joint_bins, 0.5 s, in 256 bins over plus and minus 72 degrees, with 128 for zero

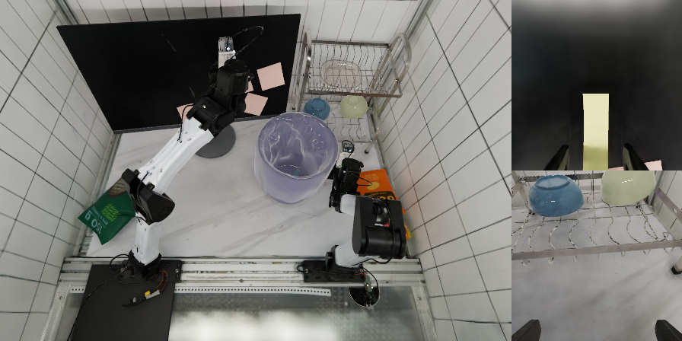R joints -7 88 25 38 1 2, 388 -356 85, 90 -13 -42, -15 -99 -1, 93. L joints -41 119 134 -27 -51 -8, 499 44 427, 97 18 -13, 18 -98 -4, 42. Camera -139 -42 955, 48 0 -88, 0 -100 0

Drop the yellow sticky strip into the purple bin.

128 128 128 128 128 128 255 129 128 127 129 129 129 75
